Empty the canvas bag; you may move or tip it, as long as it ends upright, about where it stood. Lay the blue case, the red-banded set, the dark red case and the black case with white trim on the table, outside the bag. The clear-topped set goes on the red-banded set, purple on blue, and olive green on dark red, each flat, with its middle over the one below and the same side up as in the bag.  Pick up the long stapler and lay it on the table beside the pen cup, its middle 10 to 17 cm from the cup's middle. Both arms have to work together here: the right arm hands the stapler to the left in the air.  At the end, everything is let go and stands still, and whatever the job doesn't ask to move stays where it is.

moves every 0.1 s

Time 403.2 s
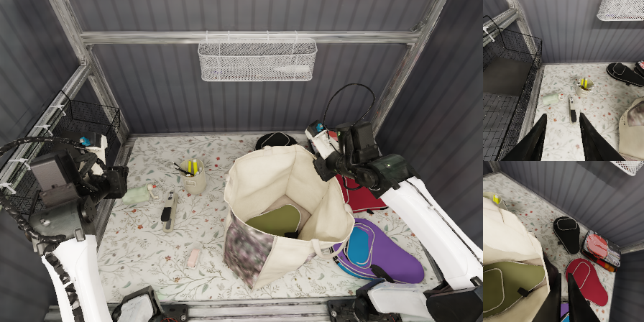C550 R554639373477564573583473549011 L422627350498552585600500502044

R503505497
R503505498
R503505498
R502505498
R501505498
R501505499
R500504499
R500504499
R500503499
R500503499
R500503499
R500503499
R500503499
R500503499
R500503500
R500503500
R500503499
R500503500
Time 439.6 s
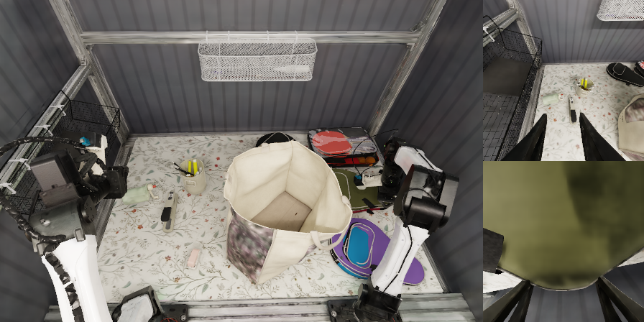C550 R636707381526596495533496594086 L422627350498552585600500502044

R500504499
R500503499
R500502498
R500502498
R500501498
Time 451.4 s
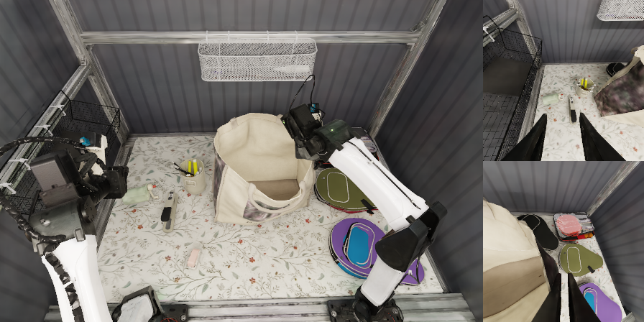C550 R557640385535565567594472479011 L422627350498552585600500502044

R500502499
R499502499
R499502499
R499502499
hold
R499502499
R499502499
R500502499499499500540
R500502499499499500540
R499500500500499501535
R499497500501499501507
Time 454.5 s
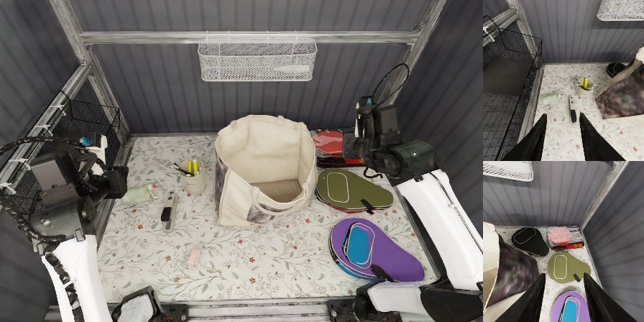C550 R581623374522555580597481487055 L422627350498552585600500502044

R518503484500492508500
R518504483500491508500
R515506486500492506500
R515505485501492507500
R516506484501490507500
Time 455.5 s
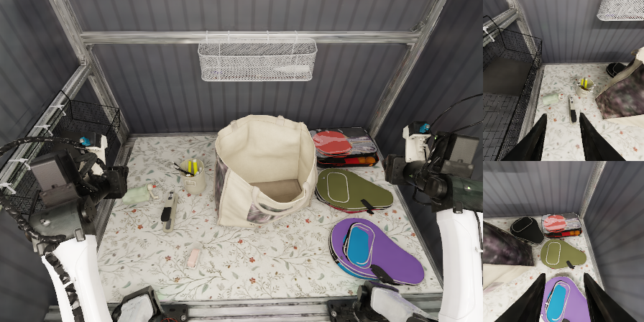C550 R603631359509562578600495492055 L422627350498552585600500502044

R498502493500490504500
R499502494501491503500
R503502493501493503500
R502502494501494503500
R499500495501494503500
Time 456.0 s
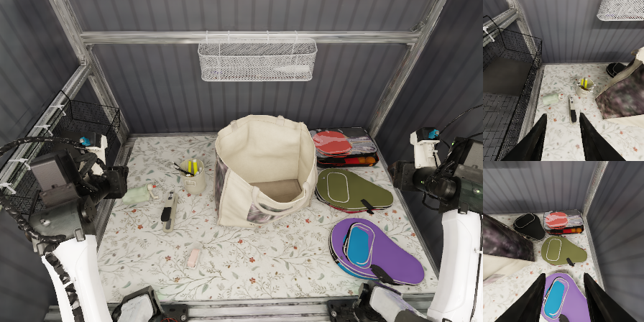C550 R606633357504563578600498497055 L422627350498552585600500502044

R498499496501494502500
R498499497501495502500
R499500496501495502500
R501500496501496502500
R500500498501496502500
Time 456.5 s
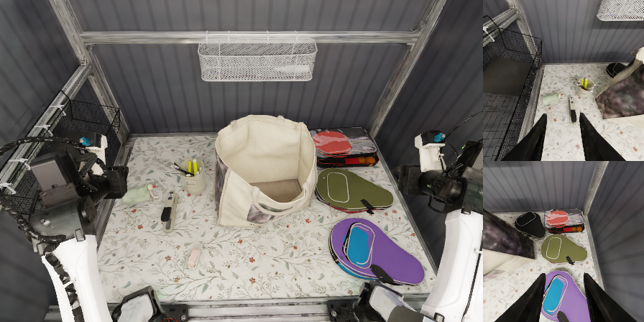C550 R608634355501563578600500499055 L422627350498552585600500502044

R497499500501496502500
R495499501501497502500
R496499501501498502500
R497498502
R497498502
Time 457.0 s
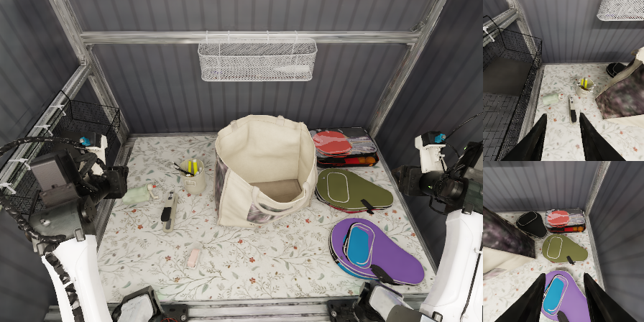C550 R608634354499563578600500501055 L422627350498552585600500502044

R497499501
R498499501
hold
hold
hold
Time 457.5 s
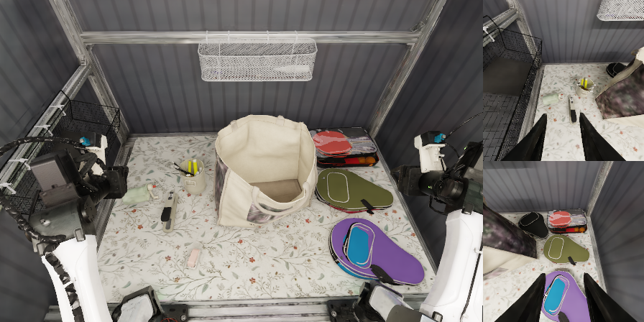C550 R607634354497563578600501502055 L422627350498552585600500502044

hold
hold
hold
hold
hold
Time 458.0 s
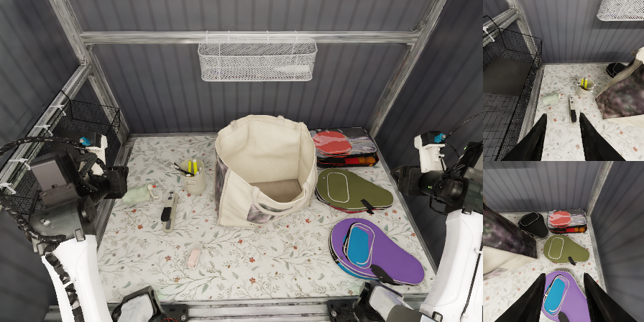C550 R607634354497563578600502502055 L422627350498552585600500502044

hold
hold
hold
hold
hold
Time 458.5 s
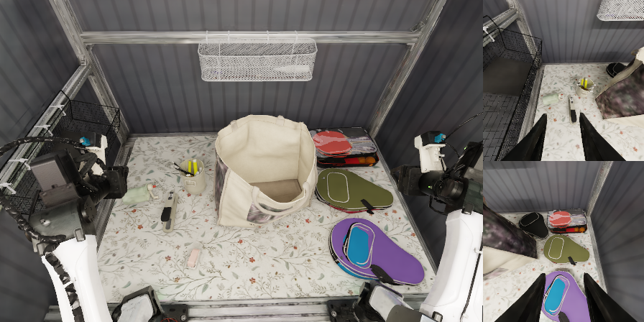C550 R607634354497563578600502502055 L422627350498552585600500502044

done
